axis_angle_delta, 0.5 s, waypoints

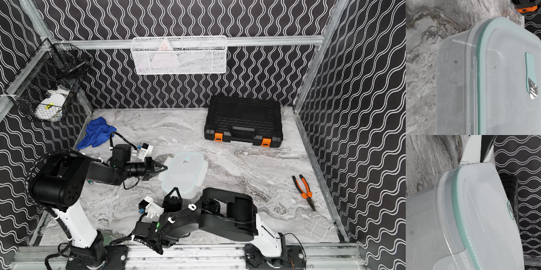R 204 46 76, 96 -7 -27, 25 -19 95, 41. L 326 101 66, 27 -88 -39, -8 -42 90, 2. Camera -156 -72 869, 64 1 -77, -1 -100 -2

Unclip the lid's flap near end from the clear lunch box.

right position: -0.1 -1.6 -2.5; rotation: -0.90 0.44 0.08 8.6; gripper: 3.1
left position: 0.2 0.0 0.2; rotation: 0.37 -0.91 -0.17 1.2; gripper: 0.0
